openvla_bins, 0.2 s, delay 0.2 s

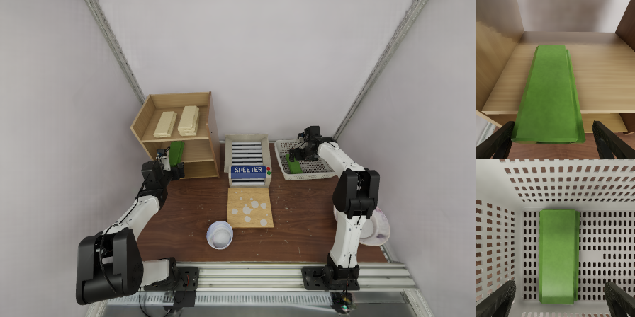R 337 -3 893, -1 24 97, 100 -4 2, 89. L -314 31 773, -5 -45 89, 100 -6 3, 87. Camera 795, -1 -64 -77

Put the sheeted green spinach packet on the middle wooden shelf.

128 128 128 128 128 128 255 128 132 123 129 128 127 246
